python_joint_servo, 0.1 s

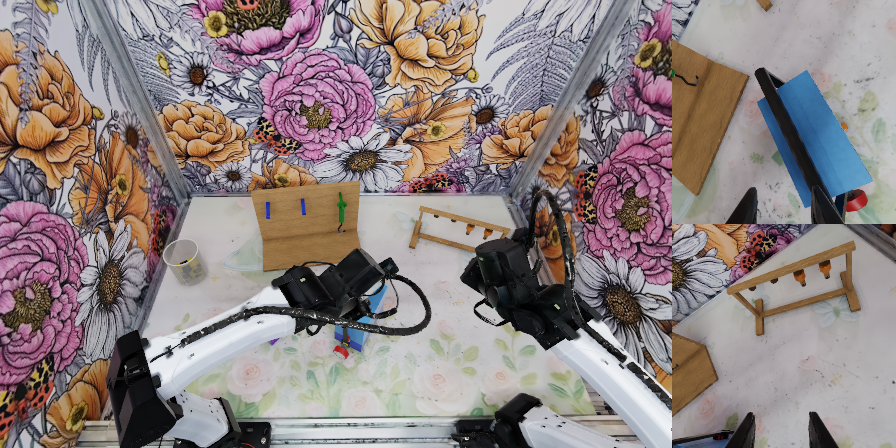R joints 29 56 59 -48 29 52, 274 -244 258, 78 -12 -61, -41 -84 -36, 31. L joints -58 82 75 -49 -18 11, 237 24 222, 55 -28 -79, -78 -51 -36, 32. Camera -134 67 880, 65 -1 -76, -1 -100 0
right.servo_j([0.501, 0.985, 1.031, -0.835, 0.499, 0.910])
right.gripper.move(0.031)
left.servo_j([-1.004, 1.429, 1.314, -0.853, -0.314, 0.191])
left.gripper.move(0.032)

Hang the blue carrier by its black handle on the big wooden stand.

right.gripper.move(0.032)
left.servo_j([-1.157, 1.596, 1.493, -1.066, -0.679, -0.128])
